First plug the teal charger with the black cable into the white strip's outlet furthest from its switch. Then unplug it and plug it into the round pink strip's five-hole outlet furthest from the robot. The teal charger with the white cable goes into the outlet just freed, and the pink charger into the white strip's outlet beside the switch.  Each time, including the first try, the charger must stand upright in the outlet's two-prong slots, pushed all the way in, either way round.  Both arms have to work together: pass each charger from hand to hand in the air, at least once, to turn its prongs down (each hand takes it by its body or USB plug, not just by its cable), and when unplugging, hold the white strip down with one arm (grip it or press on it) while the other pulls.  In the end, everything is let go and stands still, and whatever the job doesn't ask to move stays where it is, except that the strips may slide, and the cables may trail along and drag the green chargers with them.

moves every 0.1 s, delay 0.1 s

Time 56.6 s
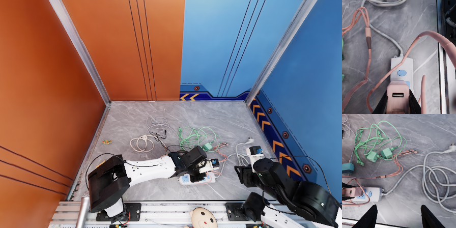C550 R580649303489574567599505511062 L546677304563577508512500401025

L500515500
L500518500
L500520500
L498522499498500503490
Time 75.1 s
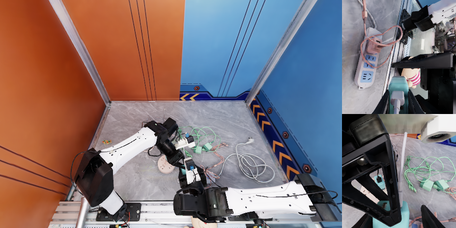C550 R519654305479542588596491527062 L520653304567560457519430431025

R499505496496498499500 L502496507501498497490
R508501488497500497500 L502496507501498497490
R517498481497502496500 L502497506501498498490
R524489471498500494500 L503502507507499500490
R529482466499498492500 L503507507514501502490
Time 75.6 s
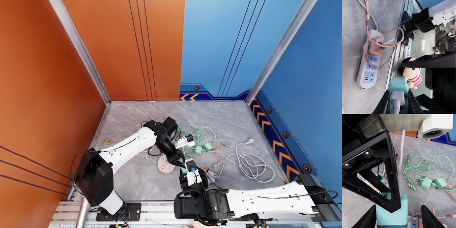C550 R520653301479543588596491527062 L520653305569560459519431431025

R542479482500498494500 L504513506522502505490
R553477501500500498500 L503517505529503507490
R565480519501500498500 L505517502534505508490
R569487526501500494500 L505516505537505508490
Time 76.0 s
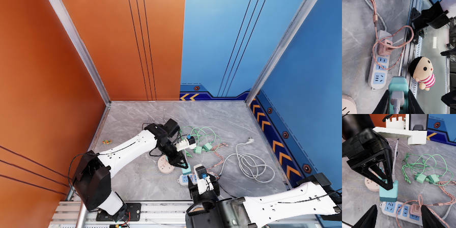C550 R529645295475545586595494531062 L521657306564570468520445419025

R562495525502499491500 L506516507538505508490
R552499521501497489500 L506516508539505508490
R539504514500497490500 L507515507536505506490
R529507510498496491500 L508513507533504504490
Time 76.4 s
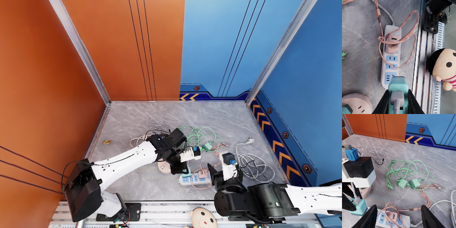C550 R552638305477541588596496527062 L522665302553584489515478404025

R516509505497496493500 L507513508525503502490
R508512503497497494500 L507513508519502500490
R500513499497497495500 L505510508513500499490
R497513498497497496500 L504507506509500499490
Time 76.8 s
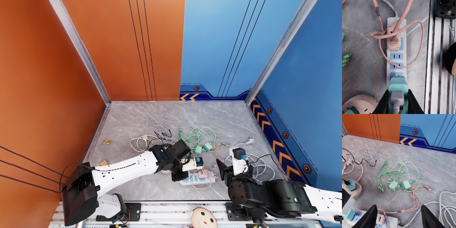C550 R557636308478541588596494526062 L522671300549587499511493401025

R496512497497497497500 L505500505507500498490
R496512497497497497500 L506496505506500497490
R496512497497497498500 L506495505505500497490
R496512497497497498500 L505496504505500498490
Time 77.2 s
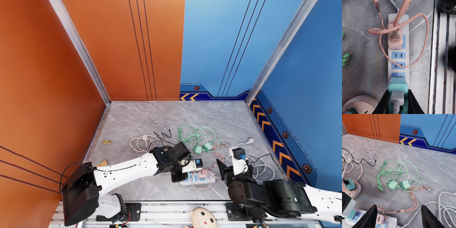C550 R557637308478542588596493527062 L522673301549587501511495401025

R497510498497497498500 L505496504505500498490
R498505498 L505496504505500498490
R499502499 L504496503504500498490
L502496503503500499490
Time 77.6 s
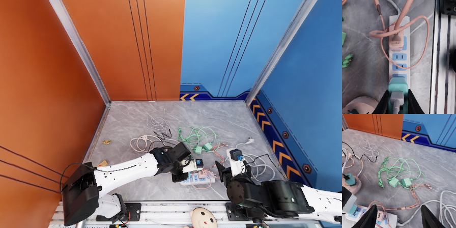C550 R556639307477545587595492530062 L523673301549587504511498401025

L501497502
L500498501
hold
hold
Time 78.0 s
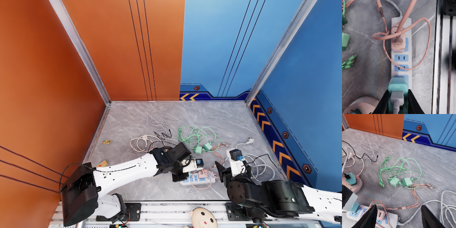C550 R556640307476545586595492530062 L523673302550587505511500401025

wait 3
L500503500
L500506501500500499490
L500508500
L500509500
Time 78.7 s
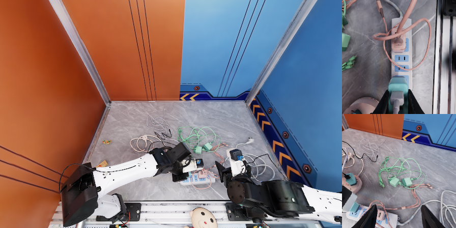C550 R556640307477545586595492530062 L523673302550586505511500401025

L501507501
L502506501
L501508501
L501510501
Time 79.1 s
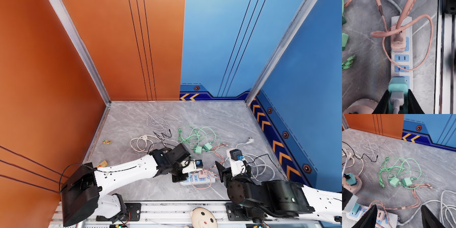C550 R556640307477545586595492530062 L523675302551586506511501401025

L500512500
L501513500
L499516500498500501490
L498517499498500502490
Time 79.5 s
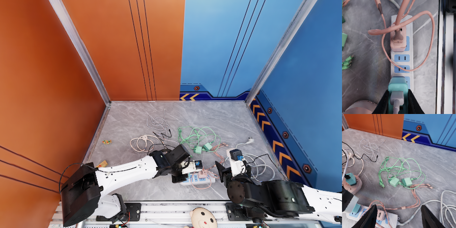C550 R556640307477545586595492530062 L523676302552585506511501401025

L494521497496500505490
L491524496495500507490
L488525495495499509490
L484527493494499511490
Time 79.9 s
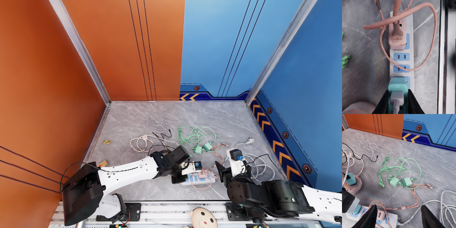C550 R556640307477545586595492530062 L523679302551586506510501401025

L481530491493499512490
L478533490493499514490
L475536488492499515490
L472539487491499517490
L471540486491499518490
L469542485490499519490
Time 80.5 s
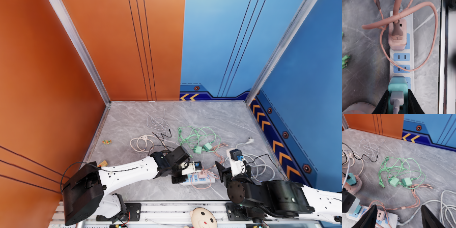C550 R556640307477545586595492530062 L523679302551586506510501401025

L467543484490499520490
L465545483490499521490
L464543482490499521490
L464543482490499521490
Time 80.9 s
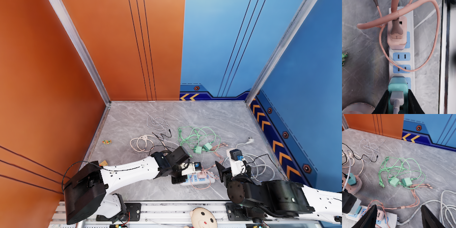C550 R556640307477545586595492530062 L522681301550587505510500401025

L464543482489499521490
L464543482489499521490
L464543482489499520490
L464543482489499520490
L464543482489499521490
L464543482490499521490
L464543482490499521490
L464543482489499521490
L464543482489499520490
L464543482489499520490
L477528488493499513490
L491514495497500506490
L499502499499500501490
L507491503502500496490
L507492503502500496540
L506492503502500497540
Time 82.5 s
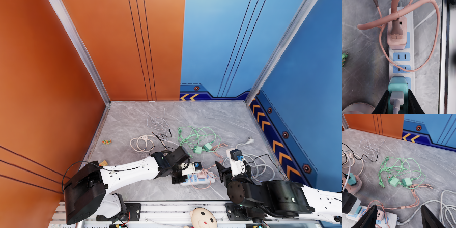C550 R556640307477545586595492530062 L522680302550586506510501401032

L505494503501500497540
L503497502500500499513
L502498502500500499507
L502498501
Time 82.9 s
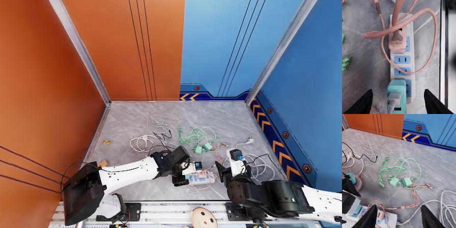C550 R556640307477545586595492530062 L523679302552585507510502400074

L502498501
L502499501
L501499501
L501499501
hold
L499496497498499501500
L496492494498499503500
L495482489497499504500
L492475483497499505500
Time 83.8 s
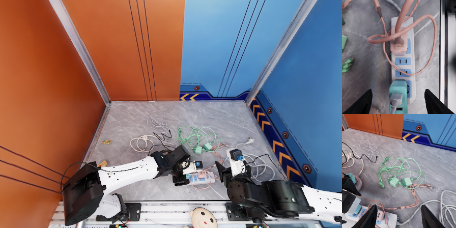C550 R556640307477545586595492530062 L524676302552585507510502400074

L488471479496499506500
L482471479496499508500
L467471478496498510500
L454469476496498511500
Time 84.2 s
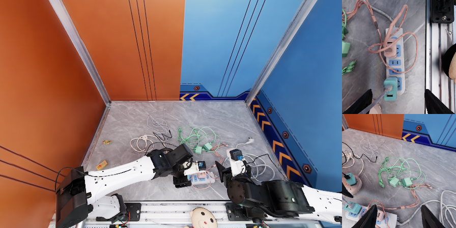C550 R556640307477545586595492530062 L524665297553585505508501400074

L444471477497498509500
L440473479498499507500
L447483484498499506500
L456491489498499506500
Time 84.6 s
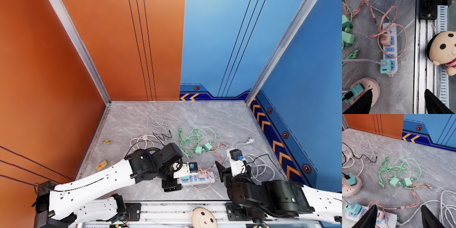C550 R556640307477545586595492530062 L510651291553585506509502400074

L470498492497499505500
L480501494497499504500
L488503495497500504500
L492504496497500503500
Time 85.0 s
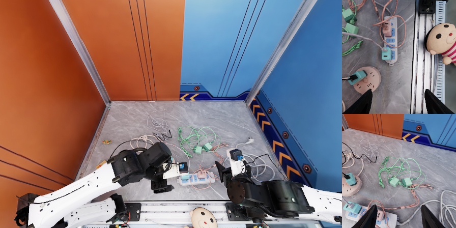C550 R556640307477545586595492530062 L504649290552585507510502401074

L494505497497500503500
L494504497498500503500
L494504497498500503500
L494504497498500503500
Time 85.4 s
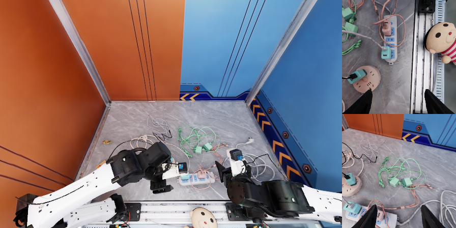C550 R556640307477545586595492530062 L504649289551586507510502400074

L495503498498500502500
L497502499
L498502499
hold
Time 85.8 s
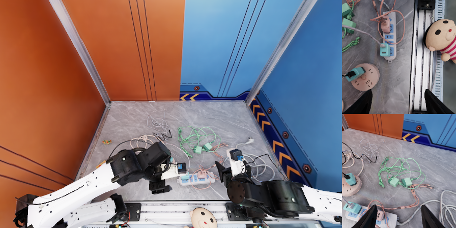C550 R556640307477545586595492530062 L502649289550587506510501400074

hold
hold
hold
hold
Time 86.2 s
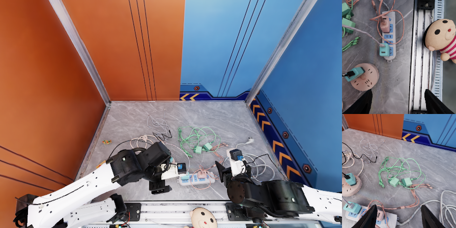C550 R556640307477545586595492530062 L502650289550587505510500400074

hold
hold
hold
hold
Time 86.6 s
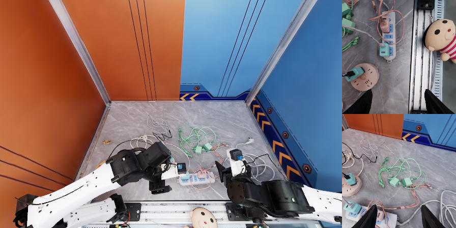C550 R556640307477545586595492530062 L502649289550587505510500400074

hold
hold
hold
hold
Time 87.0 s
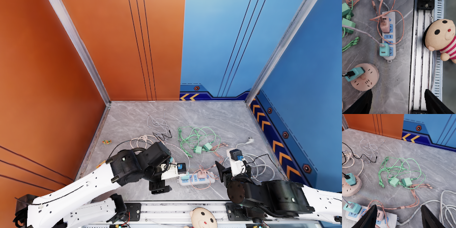C550 R556640307477545586595492530062 L502649289550587505510500400074

done
